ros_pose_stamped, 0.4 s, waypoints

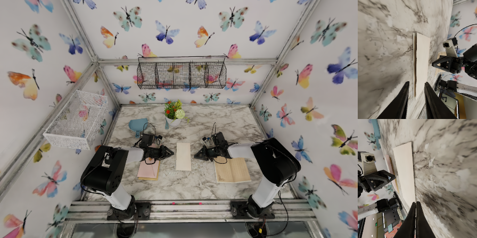R 274 -52 23, 4 81 -59, -7 -59 -81, 0. L 284 111 39, 16 -80 -58, -2 -59 81, 27. Camera -52 60 796, 63 0 -77, -1 -100 0
right_pose: {position: {x: 0.2744, y: -0.0518, z: 0.0227}, orientation: {x: -0.891, y: 0.038, z: -0.001, w: 0.452}}
right_gripper: {position: 0.0000}
left_pose: {position: {x: 0.2836, y: 0.1114, z: 0.0387}, orientation: {x: 0.888, y: 0.030, z: 0.077, w: 0.452}}
left_gripper: {position: 0.0268}

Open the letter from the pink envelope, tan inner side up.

right_pose: {position: {x: 0.2818, y: -0.0444, z: 0.0034}, orientation: {x: -0.888, y: 0.021, z: -0.011, w: 0.460}}
left_pose: {position: {x: 0.2882, y: 0.0861, z: 0.0095}, orientation: {x: 0.888, y: 0.045, z: 0.092, w: 0.448}}
left_gripper: {position: 0.0264}
